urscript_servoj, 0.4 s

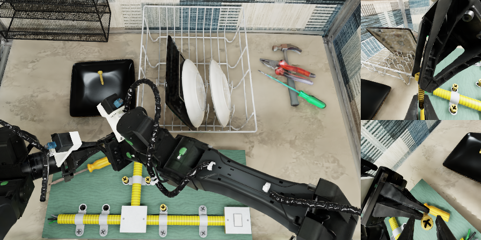R joints 58 101 80 -14 -5 25, 269 142 208, 36 73 -58, 65 -64 -41, 29. L joints 5 64 28 1 67 40, 265 172 180, 39 -89 -23, -92 -38 -10, 7. Camera 14 -6 881, 42 -3 -91, -3 -100 2
servoj([1.0133, 1.7674, 1.3979, -0.2377, -0.0829, 0.4443]) # right
rq_move(177) # right
servoj([0.0811, 1.1209, 0.4826, 0.0161, 1.1726, 0.6979]) # left
rq_move(236) # left

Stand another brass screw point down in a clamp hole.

servoj([1.0133, 1.7746, 1.3979, -0.2337, -0.0829, 0.4443]) # right
rq_move(187) # right
rq_move(255) # left
